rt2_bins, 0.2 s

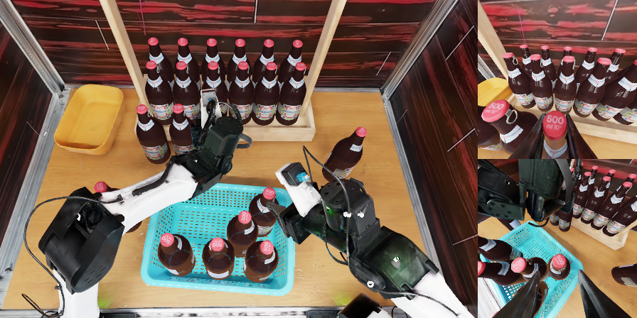R 230 -123 266, 62 53 -58, 65 -76 0, 56. L 483 36 218, 95 16 -25, 17 -99 1, 29. Camera -7 -12 867, 48 -4 -88, -1 -100 3

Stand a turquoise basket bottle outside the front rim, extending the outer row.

0 130 131 125 123 135 101 102 128 128 129 128 128 128 255
